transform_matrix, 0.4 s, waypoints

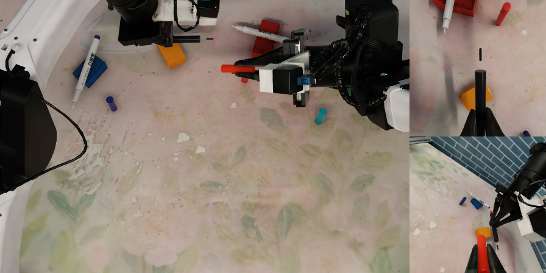R 356 -37 132, 9 97 -23, 82 6 57, 11. L 439 82 76, -1 -32 -95, -100 5 -1, 10. Camera 4 -1 855, 33 3 -94, 0 -100 -3
right matrix: -0.563 0.822 0.087 0.356 0.241 0.063 0.969 -0.037 0.791 0.566 -0.233 0.132; gripper: 0.011
left matrix: -0.052 -0.999 -0.007 0.439 -0.946 0.052 -0.319 0.082 0.319 -0.010 -0.948 0.076; gripper: 0.010

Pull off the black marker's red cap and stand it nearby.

right matrix: -0.242 0.959 0.146 0.326 0.703 0.070 0.707 -0.003 0.668 0.274 -0.692 0.098; gripper: 0.000
left matrix: 0.064 -0.998 0.012 0.446 -0.975 -0.065 -0.211 0.084 0.212 0.002 -0.977 0.045; gripper: 0.000
